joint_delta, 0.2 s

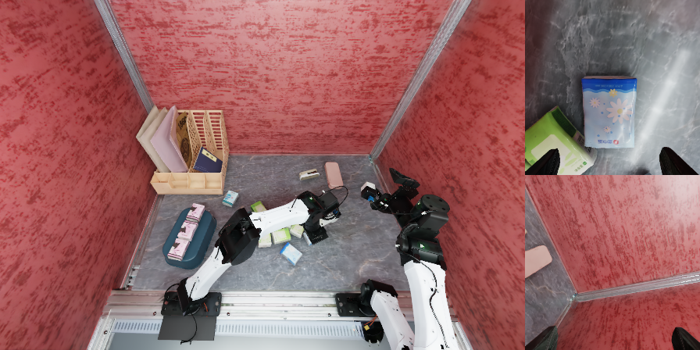R joints -16 42 43 -8 -20 -74, 300 -332 340, 99 6 -11, 13 -29 95, 82. L joints -60 133 116 -59 2 7, 245 -144 75, 9 -24 -97, -93 -38 1, 72. Camera -120 59 879, 63 0 -77, 1 -100 0

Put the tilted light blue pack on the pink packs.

L500536483557498500501
